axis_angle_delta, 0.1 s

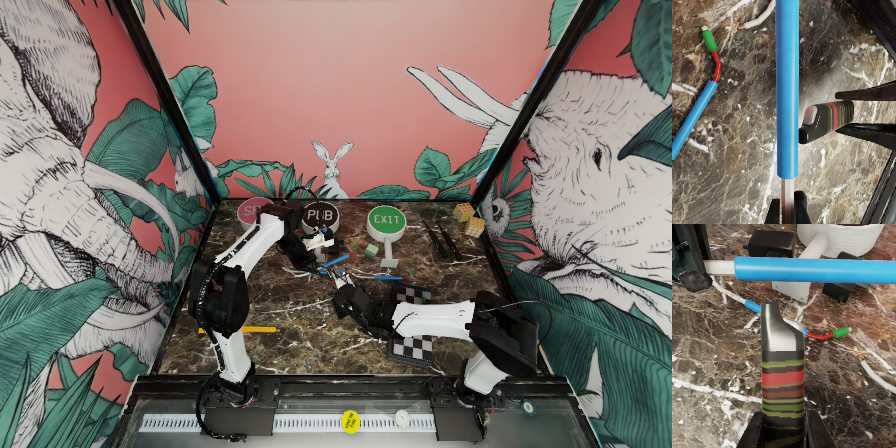R 262 43 105, 71 39 -59, 49 -87 1, 23. L 308 124 154, -13 -44 -89, -83 -45 35, 6. Camera -118 60 892, 64 -1 -77, 0 -100 1

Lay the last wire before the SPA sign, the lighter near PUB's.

right position: -0.8 0.5 -0.3; rotation: -0.47 0.37 -0.80 1.5; gripper: 1.9
left rotation: -0.89 0.34 -0.32 0.1; gripper: 0.2
